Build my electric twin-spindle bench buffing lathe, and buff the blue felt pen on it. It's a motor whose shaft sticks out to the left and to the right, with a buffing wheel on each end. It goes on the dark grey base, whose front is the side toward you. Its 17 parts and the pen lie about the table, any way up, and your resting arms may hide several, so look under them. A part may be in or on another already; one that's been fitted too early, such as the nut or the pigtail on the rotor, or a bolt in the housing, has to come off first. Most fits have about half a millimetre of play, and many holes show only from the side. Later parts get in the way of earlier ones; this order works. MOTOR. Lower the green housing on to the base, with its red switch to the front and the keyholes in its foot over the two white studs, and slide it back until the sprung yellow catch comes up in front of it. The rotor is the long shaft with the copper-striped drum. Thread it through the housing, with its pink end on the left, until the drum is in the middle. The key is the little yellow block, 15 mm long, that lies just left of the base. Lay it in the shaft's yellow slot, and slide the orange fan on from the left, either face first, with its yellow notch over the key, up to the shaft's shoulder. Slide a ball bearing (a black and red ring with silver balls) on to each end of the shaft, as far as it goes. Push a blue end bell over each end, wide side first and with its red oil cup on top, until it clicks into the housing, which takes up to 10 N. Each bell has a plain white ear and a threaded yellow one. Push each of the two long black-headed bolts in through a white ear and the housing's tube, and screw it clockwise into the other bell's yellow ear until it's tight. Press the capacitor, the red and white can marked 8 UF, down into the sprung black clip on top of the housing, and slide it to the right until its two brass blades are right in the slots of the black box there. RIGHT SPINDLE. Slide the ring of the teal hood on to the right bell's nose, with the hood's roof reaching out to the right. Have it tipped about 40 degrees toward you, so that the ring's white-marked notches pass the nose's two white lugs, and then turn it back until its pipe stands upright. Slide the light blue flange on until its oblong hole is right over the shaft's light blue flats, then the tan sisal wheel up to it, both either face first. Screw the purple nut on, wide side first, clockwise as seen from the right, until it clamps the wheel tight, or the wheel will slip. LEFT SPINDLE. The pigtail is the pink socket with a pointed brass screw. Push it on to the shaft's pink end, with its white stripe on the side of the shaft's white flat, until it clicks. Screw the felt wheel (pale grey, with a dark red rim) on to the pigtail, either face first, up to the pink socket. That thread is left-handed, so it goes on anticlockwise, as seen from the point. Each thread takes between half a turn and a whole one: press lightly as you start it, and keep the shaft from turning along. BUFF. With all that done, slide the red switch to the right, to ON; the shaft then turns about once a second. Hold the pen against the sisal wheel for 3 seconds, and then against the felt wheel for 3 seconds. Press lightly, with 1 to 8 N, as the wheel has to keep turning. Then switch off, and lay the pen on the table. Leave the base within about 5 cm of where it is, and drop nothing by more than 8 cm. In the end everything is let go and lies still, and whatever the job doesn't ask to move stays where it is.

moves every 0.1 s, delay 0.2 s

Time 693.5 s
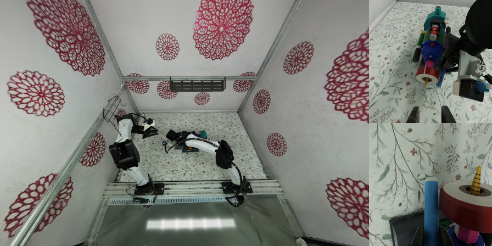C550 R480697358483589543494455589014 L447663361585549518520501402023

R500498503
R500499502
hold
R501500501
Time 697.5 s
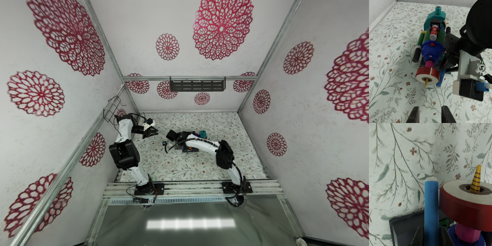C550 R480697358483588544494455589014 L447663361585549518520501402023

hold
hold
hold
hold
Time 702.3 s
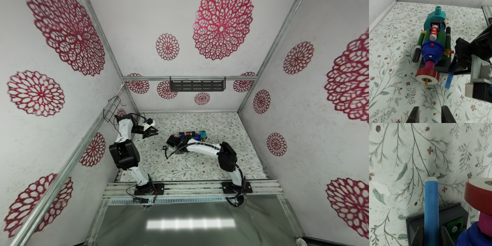C550 R481700351483588545495454589014 L447663361585549518520501402023

hold
hold
hold
hold
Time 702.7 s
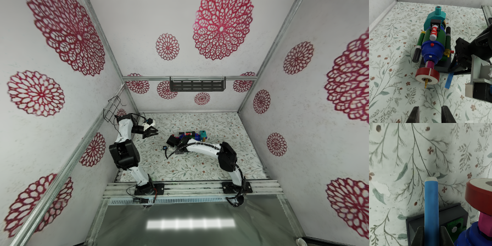C550 R481700351483588545495454589014 L447663361585549518520501402023

hold
hold
hold
hold
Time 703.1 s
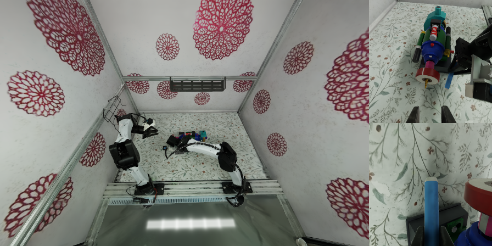C550 R481700351483588545495454589014 L447663361585549518520501402023

hold
hold
hold
hold
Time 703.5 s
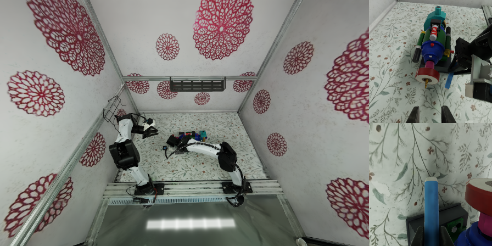C550 R481700351483588545495454589014 L447663361585549518520501402023

hold
hold
hold
hold
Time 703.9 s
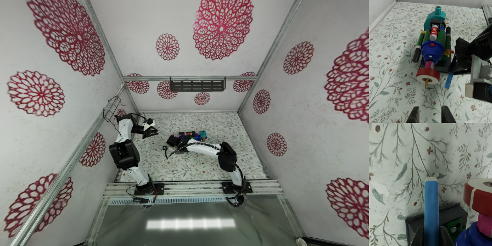C550 R481700351483588545495453588014 L447663361585549518520501402023

hold
hold
hold
hold
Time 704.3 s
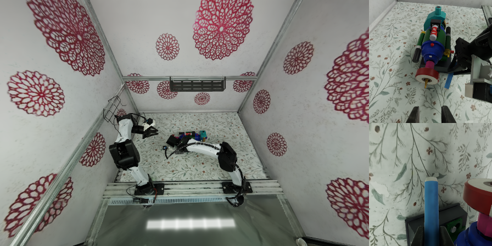C550 R481700351483588545495453588014 L447663361585549518520501402023

hold
hold
hold
hold
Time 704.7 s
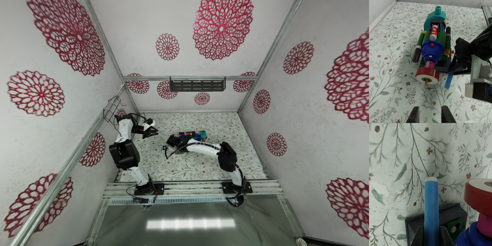C550 R481700351483588545495453588014 L447663361585549518520501402023

hold
hold
hold
hold
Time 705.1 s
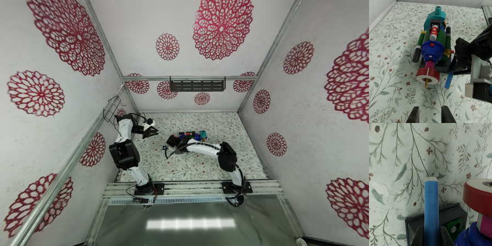C550 R481700351483588545495453588014 L447663361585549518520501402023

hold
hold
hold
hold
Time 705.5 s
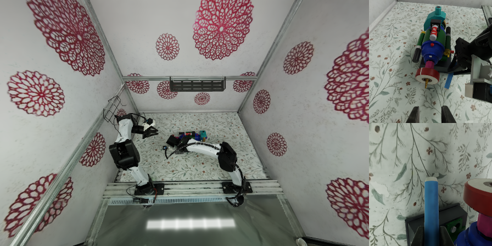C550 R481700351483588545495453588014 L447663361585549517520501402023

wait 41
R508490496497499500490
R516479493494498499490
R527456490491497501490
R536431491490497503490
R539407493492497508490
R538398493492497510490
R539409488490494510490
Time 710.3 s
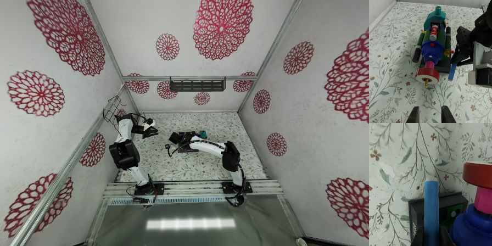C550 R489688351482591538494460591014 L447663361585549517520501402023

R540423484488492509490
R551445483486490508490
R559456483485490510490
R569472484485490512490
